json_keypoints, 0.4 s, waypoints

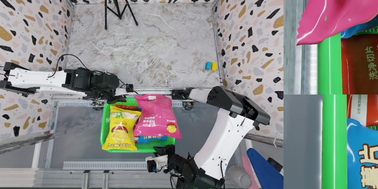R -304 -68 146, 12 61 -78, 99 -2 14, 18. L -49 98 131, -26 -54 -80, -95 -1 32, 18. Camera -122 0 693, 18 0 -98, 0 -100 0
{"right": {"points": [-319.1, -141.7, 239.5, -323.1, -67.9, 143.2, -285.8, -68.5, 148.5]}, "left": {"points": [-17.7, 162.4, 226.9, -67.2, 97.5, 137.0, -31.3, 98.0, 124.8]}}

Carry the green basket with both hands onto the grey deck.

{"right": {"points": [-389.4, -150.5, 226.7, -370.5, -82.1, 129.5, -351.4, -81.9, 135.3]}, "left": {"points": [-94.5, 155.4, 226.9, -123.7, 80.5, 137.2, -104.2, 80.9, 132.7]}}
